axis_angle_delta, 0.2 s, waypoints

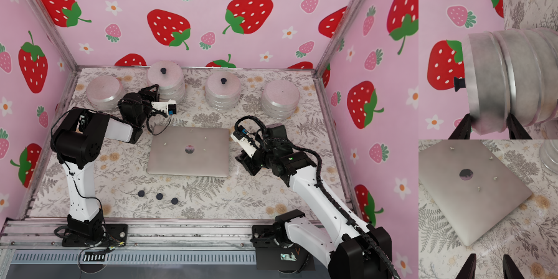R 235 -169 128, 45 49 -75, 74 -67 0, 30. L 532 152 103, 94 -28 -19, -18 7 -98, 41. Camera -144 -49 891, 50 -1 -87, 0 -100 2

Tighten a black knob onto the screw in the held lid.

right position: 0.0 0.0 0.0; rotation: -0.65 0.76 -0.06 0.1; gripper: 3.0
left position: -0.4 0.1 -0.9; rotation: 0.20 0.98 -0.02 1.3; gripper: 3.0
